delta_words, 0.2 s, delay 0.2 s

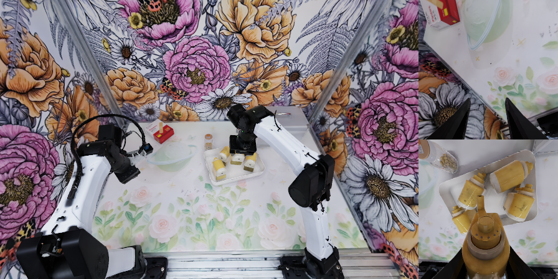R 125 629 453, -8 99 13, 100 9 -4, 48. L -303 610 360, -6 94 33, 64 29 -71, 57. Camera 798, 0 76 65, 100 0 0

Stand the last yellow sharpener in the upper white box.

R right 3 down 33 away 5 tipnear 4 cw 3 tipright 2 close 17 L right 0 open 1
